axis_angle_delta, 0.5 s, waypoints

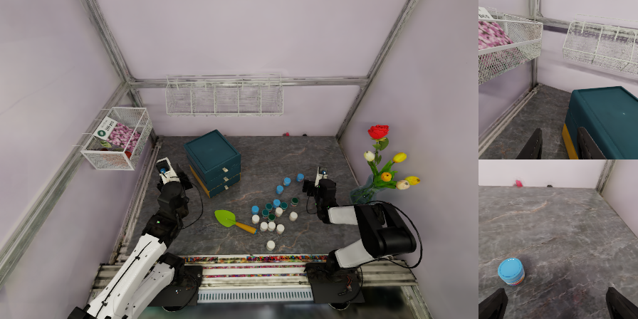R 378 -324 86, 88 -22 -42, -19 -98 10, 89. L 300 298 307, 95 29 -9, 30 -95 12, 34. Camera -126 70 891, 62 -2 -78, -2 -100 1

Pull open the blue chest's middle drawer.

left position: 0.4 -16.0 -10.6; rotation: -0.16 0.89 0.42 25.0; gripper: 3.4
